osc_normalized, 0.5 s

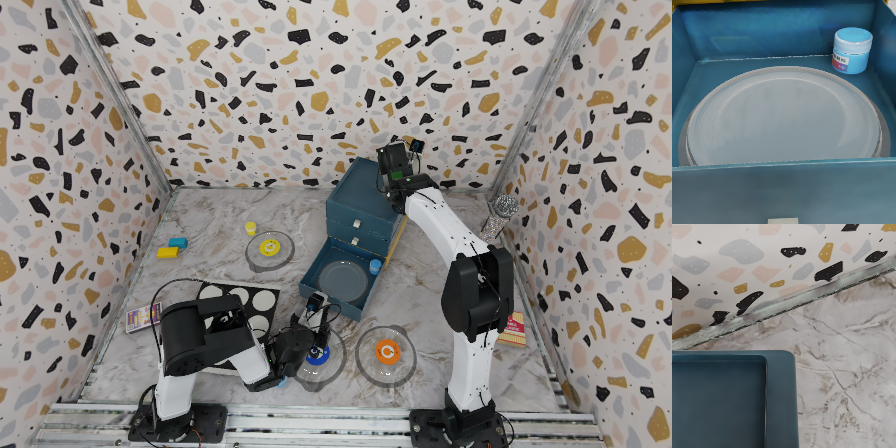R 530 -224 235, 74 -34 -58, -42 -91 1, 14. L 261 -6 46, 87 -41 -27, -43 -90 -1, 12. Camera -139 -43 866, 64 1 -77, 2 -100 0

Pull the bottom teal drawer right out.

[-0.019, -0.014, 0.095, 0.014, -0.052, -0.008, 0.07, 0.020, -0.030, -0.024, 0.018, 0.009, -0.022, 0.15]
